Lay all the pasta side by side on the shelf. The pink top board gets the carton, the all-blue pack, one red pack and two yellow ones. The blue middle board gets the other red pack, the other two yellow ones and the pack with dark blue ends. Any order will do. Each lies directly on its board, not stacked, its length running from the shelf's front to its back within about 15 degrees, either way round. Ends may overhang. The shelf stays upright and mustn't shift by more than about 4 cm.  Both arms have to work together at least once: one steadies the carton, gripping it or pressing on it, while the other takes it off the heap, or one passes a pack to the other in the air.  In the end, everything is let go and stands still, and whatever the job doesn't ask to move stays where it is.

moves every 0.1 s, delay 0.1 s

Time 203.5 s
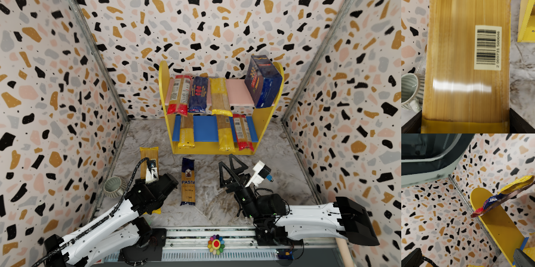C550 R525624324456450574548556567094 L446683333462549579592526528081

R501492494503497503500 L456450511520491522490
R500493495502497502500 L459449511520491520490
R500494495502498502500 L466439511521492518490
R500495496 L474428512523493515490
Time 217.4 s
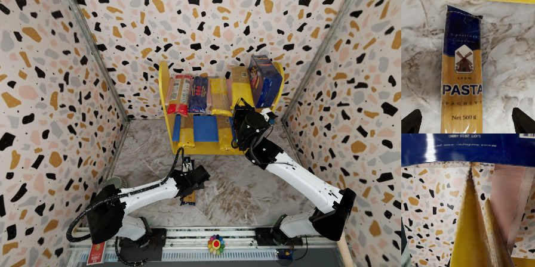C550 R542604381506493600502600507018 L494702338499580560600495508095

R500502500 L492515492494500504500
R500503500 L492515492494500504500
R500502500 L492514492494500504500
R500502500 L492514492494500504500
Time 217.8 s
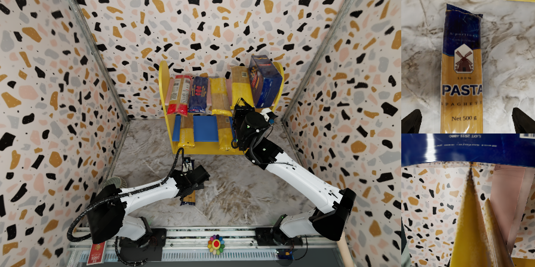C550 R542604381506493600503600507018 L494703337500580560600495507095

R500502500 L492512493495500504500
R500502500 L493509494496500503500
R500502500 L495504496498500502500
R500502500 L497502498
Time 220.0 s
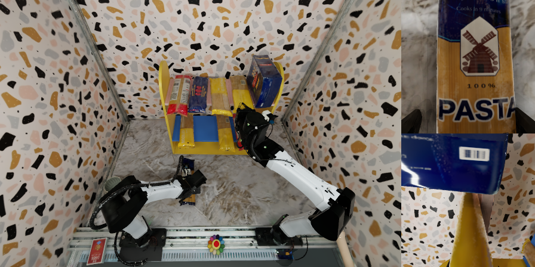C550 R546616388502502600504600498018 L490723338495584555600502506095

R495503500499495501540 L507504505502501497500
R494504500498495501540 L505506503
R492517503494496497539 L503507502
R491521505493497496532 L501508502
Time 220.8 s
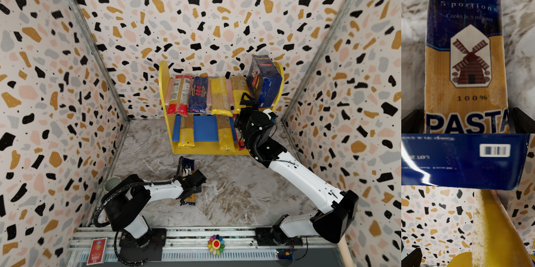C550 R546612387498498600500600502094 L491723341498582557600498506095

R498517504496501497500 L498509497497501502460
R499516503497501498500 L496509496497500503460
R500514502 L496509496497500503460
R500510501 L495509496497500503460
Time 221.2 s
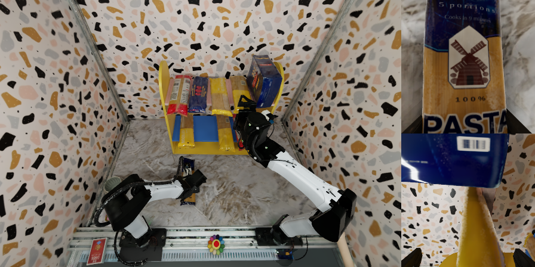C550 R545616388498502600502600498094 L492723341499582558600497506071

R501505501 L495509496497500503460
L495509496497500503490
L496509496497500503490
L496509496497500503490
L496509496497500503490
L495509496497500503490
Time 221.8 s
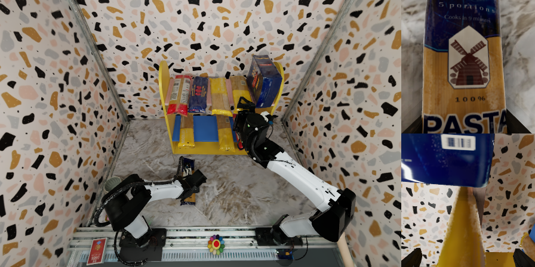C550 R545618388498503600503600497094 L492723341499582558600497506070

L495509496497500503490
L495509496497500503490
L496509496497500503490
L495509496497500503490
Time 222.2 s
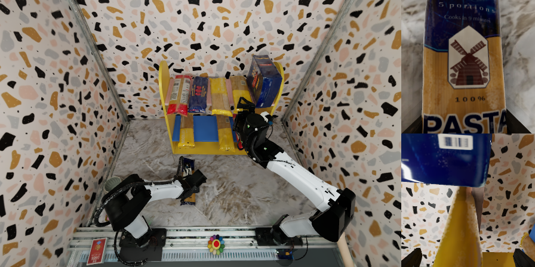C550 R545618388498502600502600498094 L492723341499582558600497506070

L495509496497500503490
L495509496497500503490
L495509496497500503490
R500502486 L497504495497500502490
R500503472 L499500495498500501490
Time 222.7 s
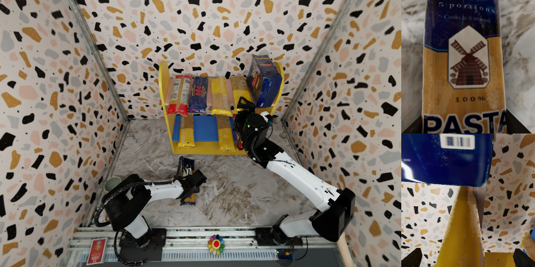C550 R545618388498502600502600498094 L492723341499582558600497506070

R501501459 L499497495
R503491449 L499493496
R507487458503501502500 L500492496
R515493461 L500489496
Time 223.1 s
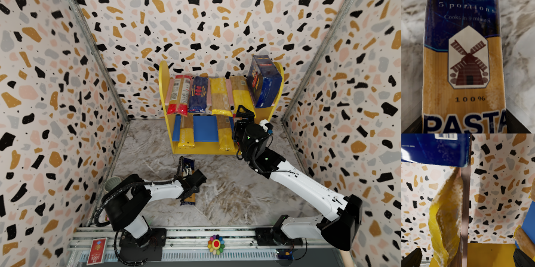C550 R543619375496501600502600499094 L492723341499582558600498506070

R520500463 L500485497
R518503467 L500485497
R522499470 L501485497
R524500475 L503486499
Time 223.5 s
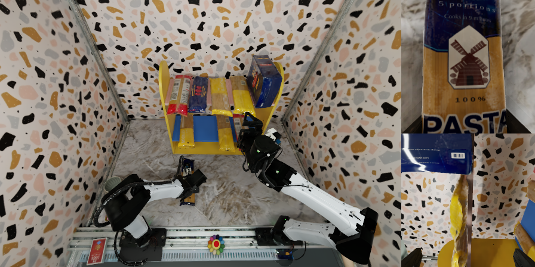C550 R549618365497499600500600500094 L491723340497583556600500506070

R523504477498501497500 L504486500
R519505480497500496500 L506486502
R511505487497499496500 L506486502502500497490
R508506489497499496500 L506487503502500497490
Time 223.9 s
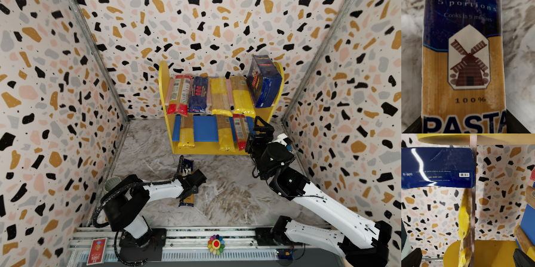C550 R556617359499499600499600501094 L490722339495584554600502505070

R507508490497499496500 L507489505503500497490
R508507490497499496500 L508490507504499496490
R508505489498499497500 L508491508505499496490
R507504490498499497500 L508491508505499496490
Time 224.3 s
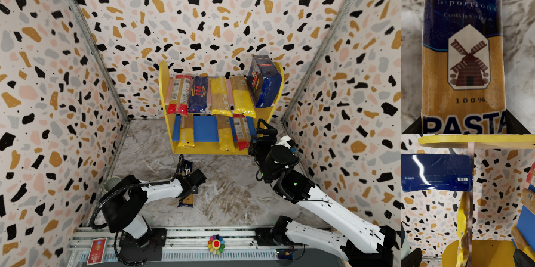C550 R558618357499500600500600500094 L489722338495585552600503505070

R507505490498499497500 L507492509505499497490
R506505491498499497500 L507492508505499497490
R505505492498499497500 L506494507504500498490
R503504494498499497500 L504495506504500498490
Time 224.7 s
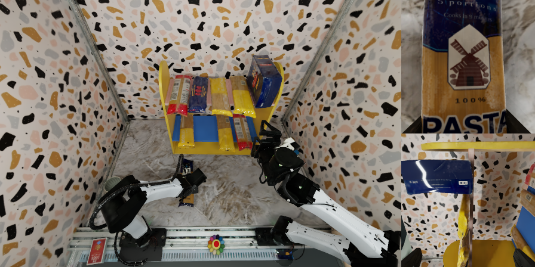C550 R560619355499500600500600500094 L491721338497584553600500506070

R501504495498499497500 L502497505503500499490
R500505496498499497500 L501498504
R500504496498499497500 L499499503
R500504496498499497500 L498500502
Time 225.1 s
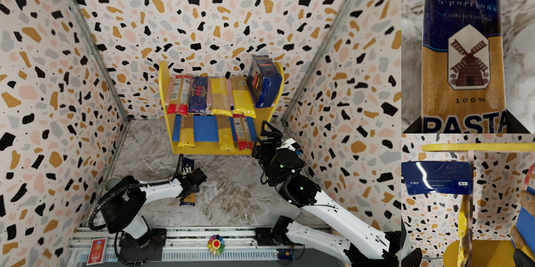C550 R560619355499500600500600500094 L492720339498583555600498506070

R501503496498499497500 L498500501
R501502497
R501501498
hold
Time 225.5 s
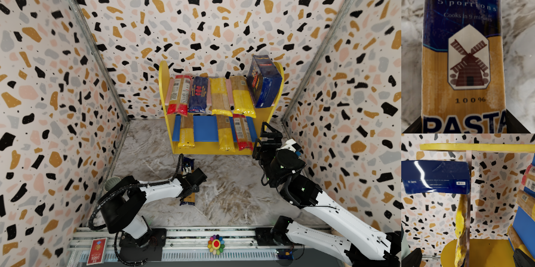C550 R561620354498502600502600498094 L492720340498583556600499506070

hold
hold
R500497500
R500497500
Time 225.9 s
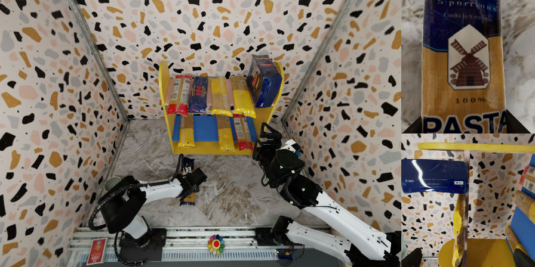C550 R560621354498502600503600498094 L491720340498583556600499506070

R500497500
R500497500
R500497500
R500497500 L501488495
R500497500 L503475491501501500490
R500497500 L514465478504503498490
R500497500 L525461469507504496490
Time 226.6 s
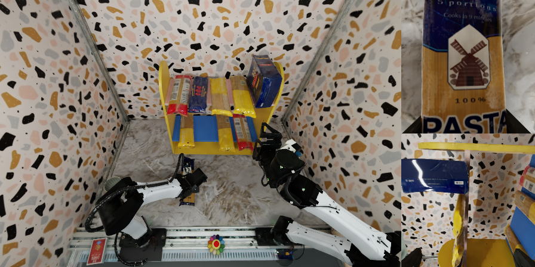C550 R561620354498502600503600498094 L493714338500582558600498503070

L528467465507504496490
L523474467507502498490
L517478472507499499490
L507484483506497500490
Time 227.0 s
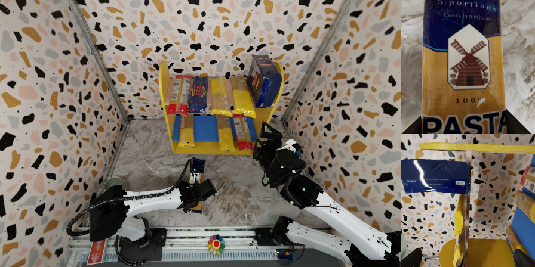C550 R561620354498502600503600498094 L505705326510577563599493492070

L510476490508496499490
L514467493511497499490
L512459511513495502490
L509458526514495504490
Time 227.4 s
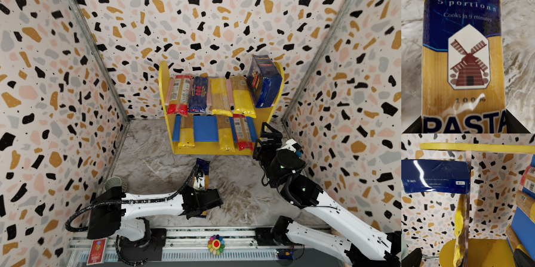C550 R561620354498502600503600498094 L512695322515571569599490489070

L499468541510492507490
L490477546506492511490
L490482545503494512490
L498485538495498511490
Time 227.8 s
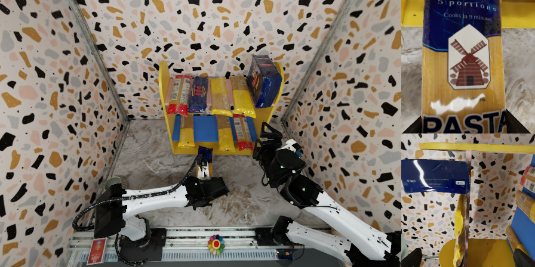C550 R561620354498502600503600498094 L513685335507566575600492498070

L506487533488500509490
L510494522483502507490
L511503510481503505490
L505512512484504505490
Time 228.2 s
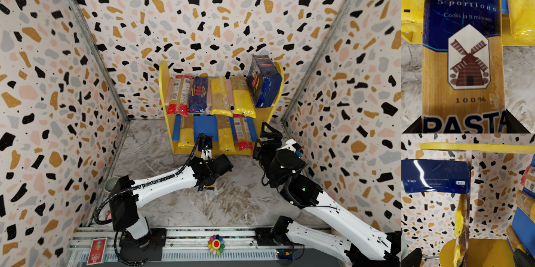C550 R561620354498502600503600498094 L516678347502571570600495501070

L501515521487504505490
L499514533491503504490
L501510540495502502490
L505507542497503500490
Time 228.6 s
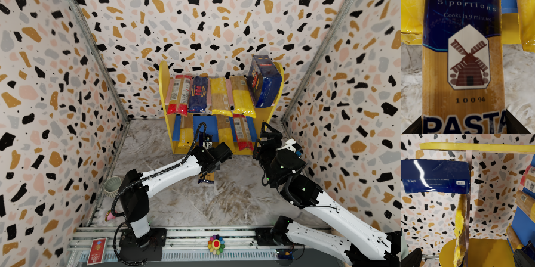C550 R561620354498502600503600498094 L513682356498577564600501502070

L509506543497504499490
L511505545498504497490
L511505543498504497490
L511506543498504496490
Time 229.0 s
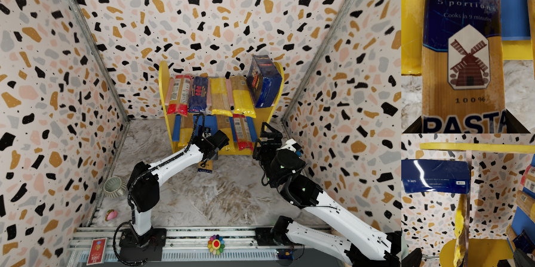C550 R561620354498502600503600498094 L513683370497577563600503502070

L512506544498504496490
L512506541498504496490
L511507540498503496490
L510507537497503496490
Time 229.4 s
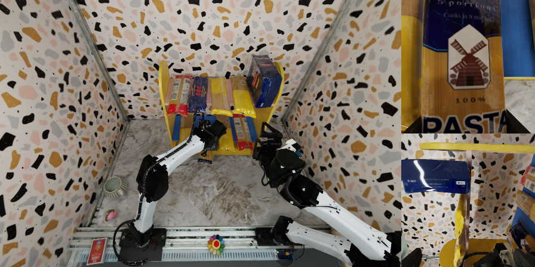C550 R561620354498502600503600498094 L513685384497578563600503501070

L509507532497503496490
L507508526497503497490
L506509520497503497490
L507509519497503497490
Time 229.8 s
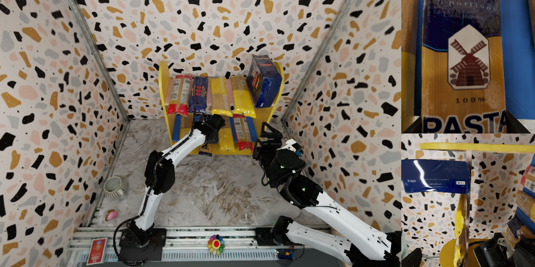C550 R561620354498502600503600498094 L514686393497578563600503501070

L508506513497503496526
L507506508497503496526
L505507502497503497523
L504515497494503498500
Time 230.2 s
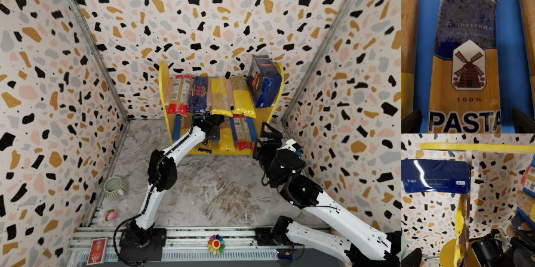C550 R561620354498502600503600498094 L515683398500575566600500501094

L502519494492503500500
L502520494492502500500
L502519494492502500500
L502518494493502500500
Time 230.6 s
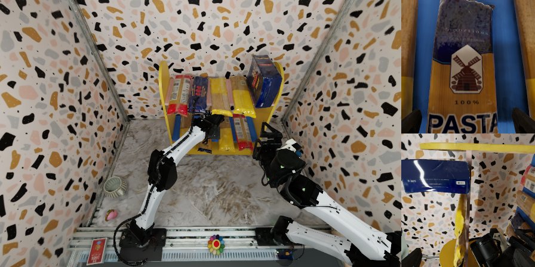C550 R561620354498502600503600498094 L515684398501576565600499500094

L501515490498502500500
L501510487503501500500
L500502481509500500500
L500493477512500501500
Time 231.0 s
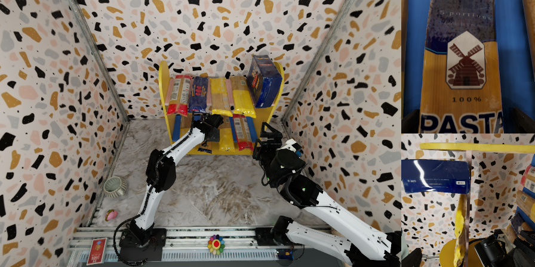C550 R561620354498502600503600498094 L515687396502575566600498499094

L501486468511500502500
L502479463511500501500
L501477469509499500500
L499472473510498499500
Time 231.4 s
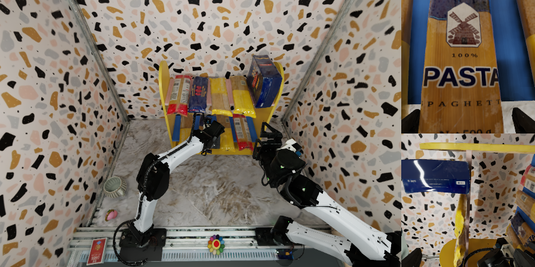C550 R561620354498502600503600498094 L516687384502572569600501495094

L498469478511496498500
L496472477510496498500
L497475478509496498500
L497481486507496498500
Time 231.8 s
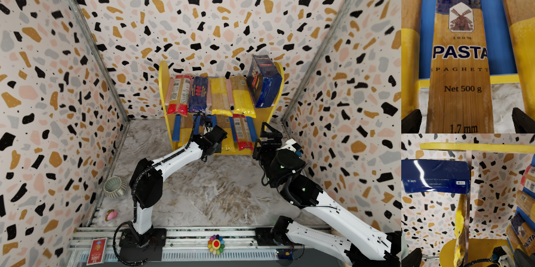C550 R561620354498502600503600498094 L516681378503568573600501495094

L496484489507496498500
L495486489506496499500
L495486488506497499500
L497484488506497499500
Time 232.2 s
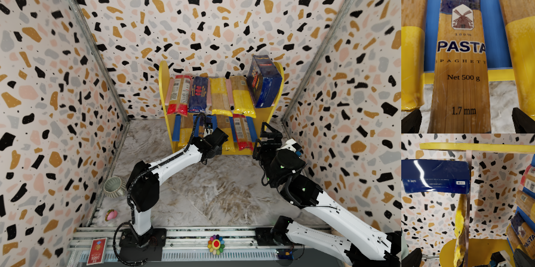C550 R561620354498502600503600498094 L516679375502566575600501496095

L496484488505497499500
L495486488505497499500
L494487487505497499500
L493489489504497500500
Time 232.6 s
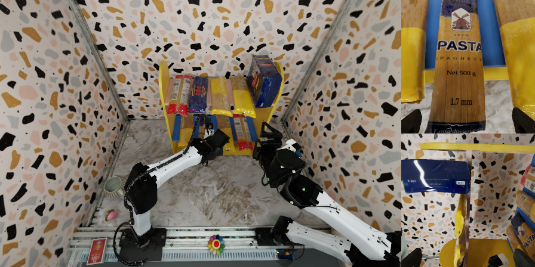C550 R561620354498502600503600498094 L517677373503565576600500496095

L494489492504497500500
L494491494504497500500
L494492495503498500500
L495492495503498500500
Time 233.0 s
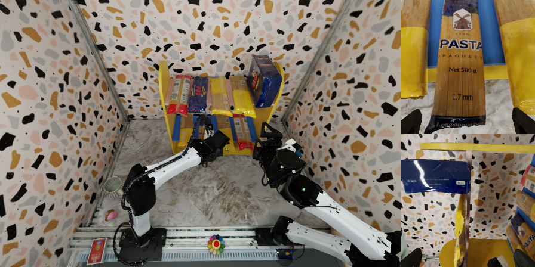C550 R561620354498502600503600498094 L517676372503564577600500497095

L495492495503498500500
L496493495503498500500
L496496497
L498499499
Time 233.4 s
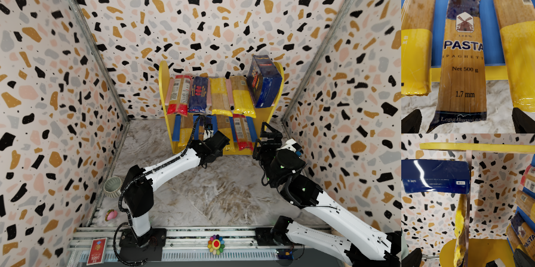C550 R561620354498502600503600498094 L516674371502562579600500498095

hold
hold
hold
L501502501
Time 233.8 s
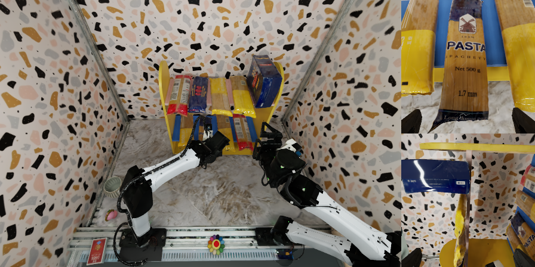C550 R561620354498502600503600498094 L515674371501561579600500499095

L501502500
hold
hold
hold
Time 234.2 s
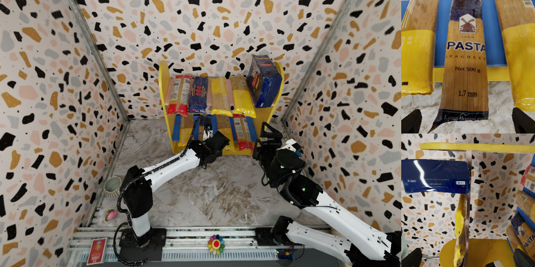C550 R561620354498502600503600498094 L515674371501561579600500499095

hold
hold
hold
hold
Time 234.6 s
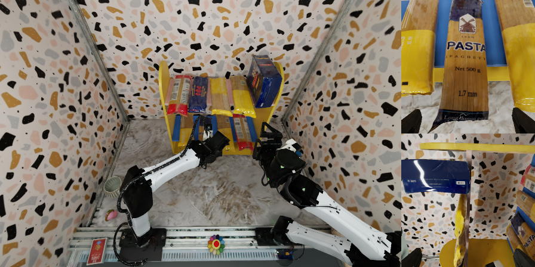C550 R561620354498502600503600498094 L515674371501561579600500499095

hold
hold
hold
hold
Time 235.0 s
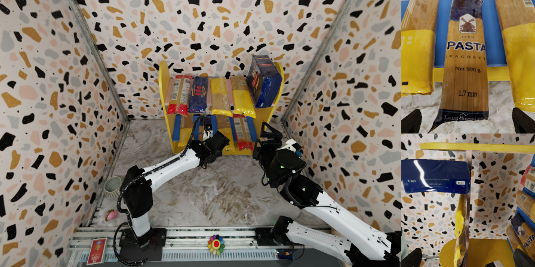C550 R561620354498502600503600498094 L515674371501561579600500499095

done
